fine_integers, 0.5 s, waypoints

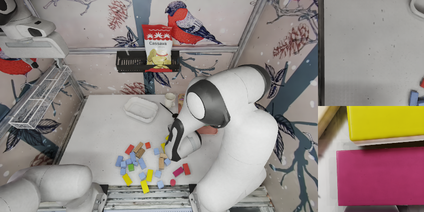R 273 -168 28, -1 0 -100, 94 34 -1, 29. L 339 353 578, -3 0 -100, -1 -100 0, 77. Camera -120 -58 881, 65 0 -76, -1 -100 0
27262,-16807,2758,-18019,-25674,132,2880,33926,35274,57801,-31397,230,418,7740

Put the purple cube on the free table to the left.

27269,-15001,9057,-17968,-25690,170,2456,33911,35267,57823,-31399,232,418,7800
